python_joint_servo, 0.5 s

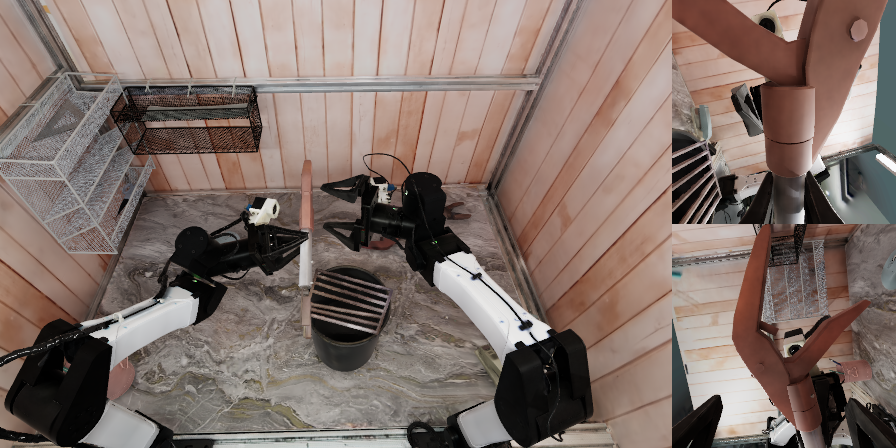R joints 18 84 68 10 -52 93, 361 -49 349, 35 94 -6, -16 -1 -99, 93. L joints -26 88 50 56 55 -97, 303 3 325, 12 -98 17, -16 15 98, 21. Camera -120 -57 884, 64 -1 -77, -2 -100 -1
right.servo_j([0.314, 1.464, 1.184, 0.177, -0.899, 1.628])
right.gripper.move(0.093)
left.servo_j([-0.447, 1.540, 0.873, 0.980, 0.967, -1.692])
left.gripper.move(0.021)

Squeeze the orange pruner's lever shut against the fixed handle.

left.servo_j([-0.445, 1.544, 0.874, 0.971, 0.970, -1.693])
left.gripper.move(0.000)
